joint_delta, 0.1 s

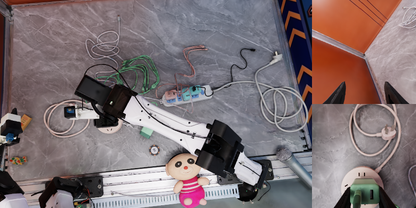R joints 58 133 117 -51 -19 -31, 240 186 94, -6 48 -87, 100 7 -3, 39. L joints 50 44 28 -5 50 73, 261 414 232, 97 -4 -22, -20 -55 -81, 59. Camera 139 5 768, 18 -2 -98, -9 -100 0

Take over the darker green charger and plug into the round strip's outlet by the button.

R505480495512504497461 L500500500500500500501
